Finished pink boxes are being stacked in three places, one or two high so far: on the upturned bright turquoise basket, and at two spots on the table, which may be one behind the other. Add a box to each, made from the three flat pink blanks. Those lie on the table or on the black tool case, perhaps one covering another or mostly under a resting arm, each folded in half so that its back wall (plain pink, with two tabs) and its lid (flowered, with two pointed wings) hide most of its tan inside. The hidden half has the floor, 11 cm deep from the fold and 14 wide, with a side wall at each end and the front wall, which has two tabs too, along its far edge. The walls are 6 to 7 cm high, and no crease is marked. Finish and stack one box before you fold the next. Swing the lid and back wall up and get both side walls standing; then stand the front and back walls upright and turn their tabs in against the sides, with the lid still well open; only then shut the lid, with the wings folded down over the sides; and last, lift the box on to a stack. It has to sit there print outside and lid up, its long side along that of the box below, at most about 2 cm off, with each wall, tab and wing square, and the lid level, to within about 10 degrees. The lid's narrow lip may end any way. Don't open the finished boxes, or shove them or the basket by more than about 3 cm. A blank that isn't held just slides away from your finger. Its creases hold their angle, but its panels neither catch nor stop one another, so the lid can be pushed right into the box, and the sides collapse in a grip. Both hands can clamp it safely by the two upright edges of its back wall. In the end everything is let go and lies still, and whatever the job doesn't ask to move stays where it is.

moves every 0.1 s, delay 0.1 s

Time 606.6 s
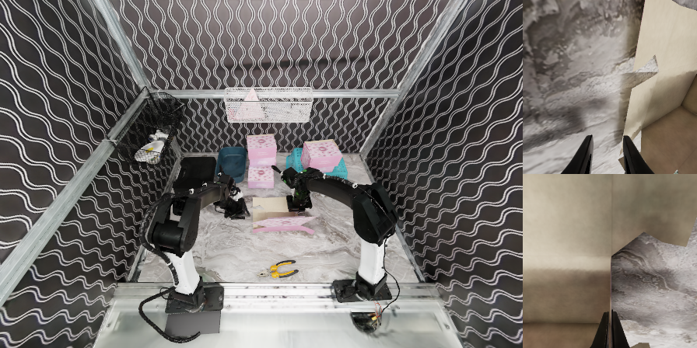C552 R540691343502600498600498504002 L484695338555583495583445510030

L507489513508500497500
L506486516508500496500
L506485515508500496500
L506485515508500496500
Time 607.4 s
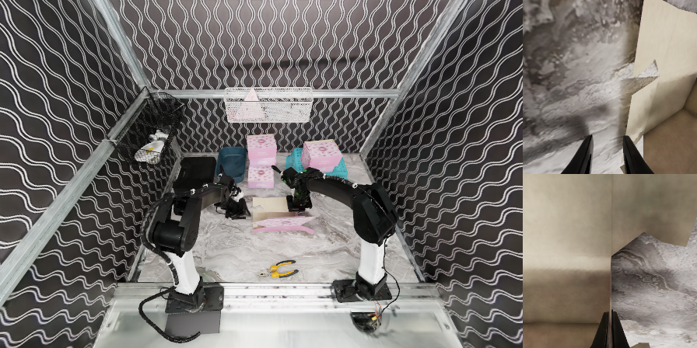C552 R540691343502600498600498504002 L485697339556583497583444507030

L504486507504500497500
L503489505503500498500
L502493502
hold
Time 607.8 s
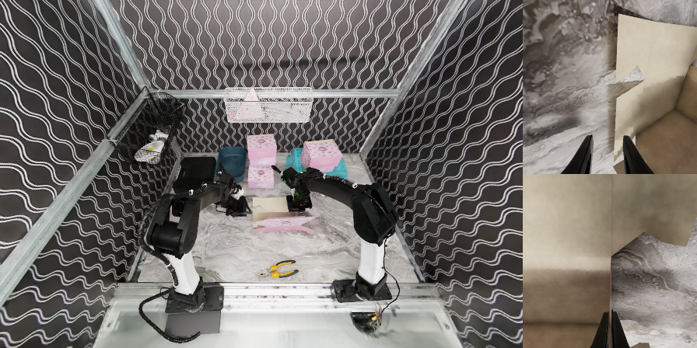C552 R540691343502600498600498504002 L486693342558581501581442505030

hold
L500502499
L499502499
L500502499
L500502499
L500501499
L499501499
L499502499
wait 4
L502505501
L504508502
L505510503
L505513505
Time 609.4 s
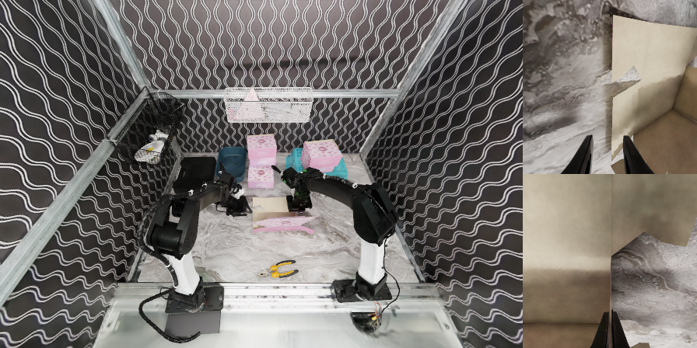C552 R540691343502600498600498504002 L487693342558581501581442505030

L504513505
L504512503
L505510501
L506510499
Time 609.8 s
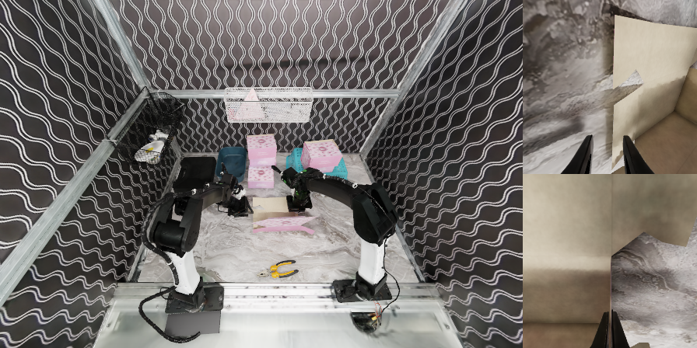C552 R540691343502600498600498504002 L488695342558581501581442505030

L503511498
L501511497
L498511496
L498511496
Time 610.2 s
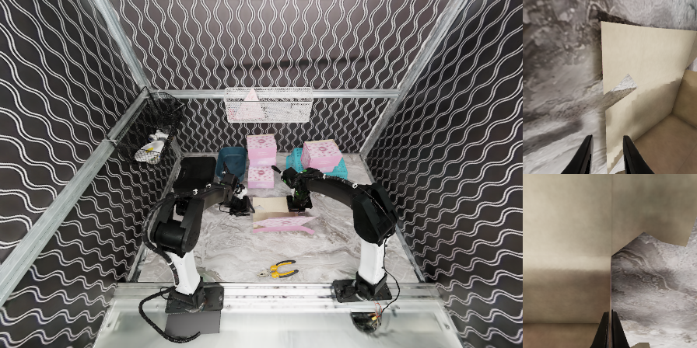C552 R540691343502600498600498504002 L490695343559581502581441504030

L498512495
L498512495
L498511496
L498508497
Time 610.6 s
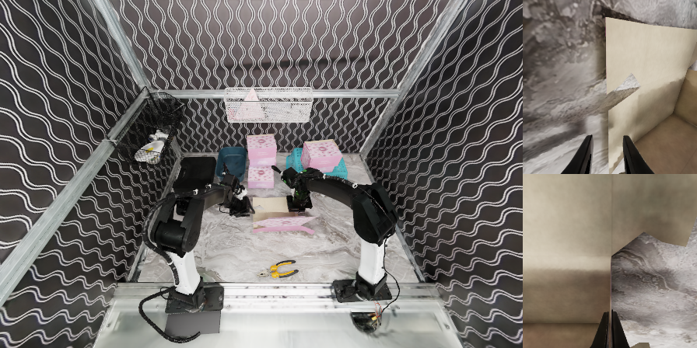C552 R540691343502600498600498504002 L489696342559581501581441505030

L499504500
hold
hold
hold
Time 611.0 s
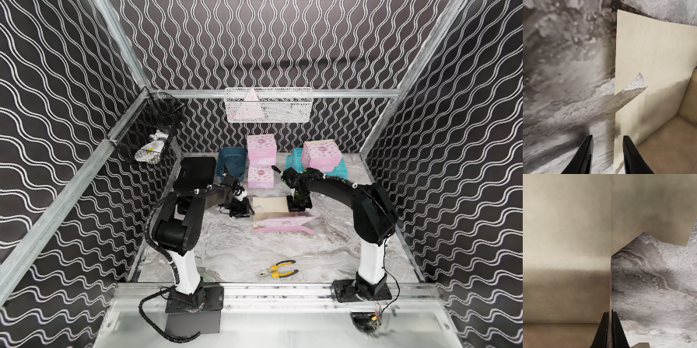C552 R540691343502600498600498504002 L489697342558581501581442505030

hold
L506500501
L511500502
L515499502
L515497504
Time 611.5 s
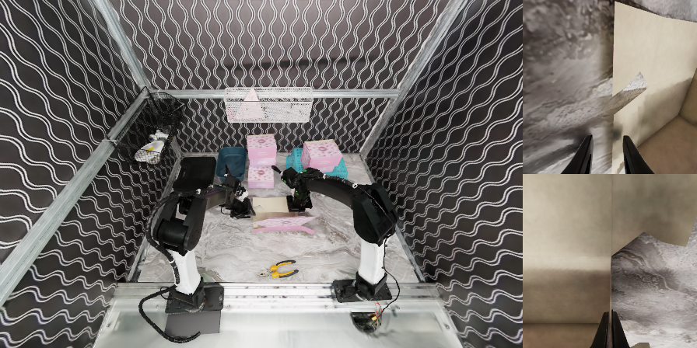C552 R540691343502600498600498504002 L492698341558582499582442505030

L513496506
L511496506
L510495507
L509493507
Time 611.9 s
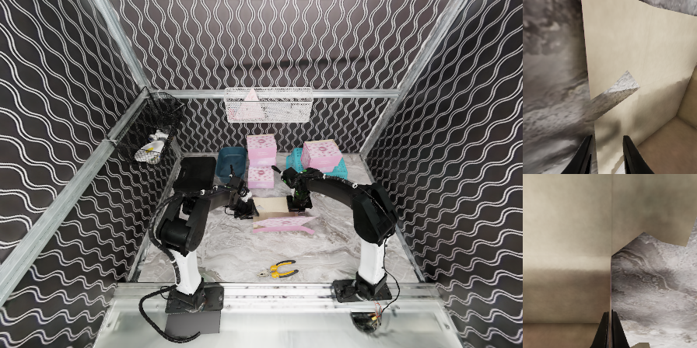C552 R540691343502600498600498504002 L495698340558582499582442505030

L510491508
L510489508
L512486508
L512484506
